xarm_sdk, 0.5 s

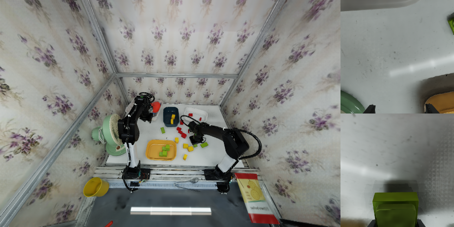R 239 -160 23, -1 -2 -100, 30 -95 2, 30. L 374 256 155, -1 -1 -100, -28 -96 1, 43. Camera -148 66 854, 66 -1 -75, 1 -100 2
right.set_servo_cartesian([238.7, -160.2, 23.3, 179.1, 1.1, 17.5])
right.set_gripper_position(290)
left.set_servo_cartesian([373.9, 255.9, 154.8, 179.4, 0.2, -16.2])
left.set_gripper_position(406)

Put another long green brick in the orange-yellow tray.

right.set_servo_cartesian([231.8, -103.6, 109.1, 181.4, -3.9, 31.5])
right.set_gripper_position(0)
left.set_servo_cartesian([374.0, 255.7, 155.0, 179.4, 0.1, -16.2])
left.set_gripper_position(405)
